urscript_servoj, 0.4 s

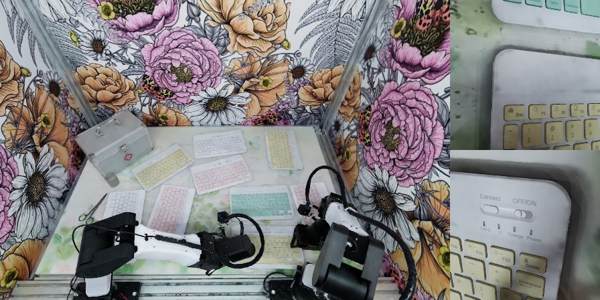R joints -26 75 34 -59 -17 -27, 140 -320 28, -3 33 -94, -2 -94 -33, 40. L joints -79 110 63 -15 -24 -79, 147 -103 30, 48 -34 -81, -1 -92 38, 41. Camera -147 -66 877, 65 0 -76, -1 -100 0
servoj([-0.4538, 1.3132, 0.5933, -1.0315, -0.2981, -0.4724]) # right
rq_move(147) # right
servoj([-1.3793, 1.9196, 1.1028, -0.2658, -0.4191, -1.3723]) # left
rq_move(143) # left

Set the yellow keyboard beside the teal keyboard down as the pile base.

servoj([-0.4541, 1.3233, 0.5787, -1.0050, -0.3337, -0.4797]) # right
servoj([-1.3803, 1.9247, 1.1076, -0.2313, -0.4277, -1.3792]) # left
rq_move(145) # left
